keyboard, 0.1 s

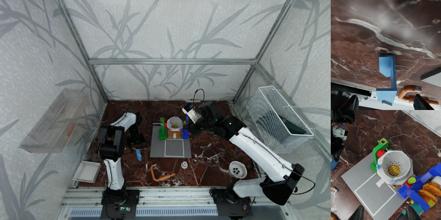R 122 603 406, -49 71 50, 70 -1 71, 49. L -178 827 361, 8 88 -46, 91 12 39, 62. Camera 894, 0 77 64, 100 0 0

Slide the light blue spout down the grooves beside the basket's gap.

L> f3 s2
